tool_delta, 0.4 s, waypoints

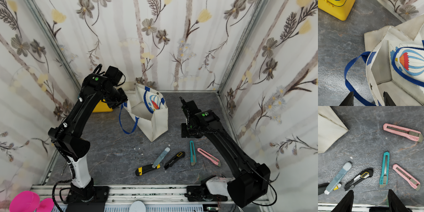R 160 695 376, -3 96 26, 100 2 2, 51. L -198 612 514, 15 93 33, 83 -29 47, 45. Camera 892, 1 78 63, 100 -1 0

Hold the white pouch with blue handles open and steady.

R494498494497495500499 L493502508504496498499
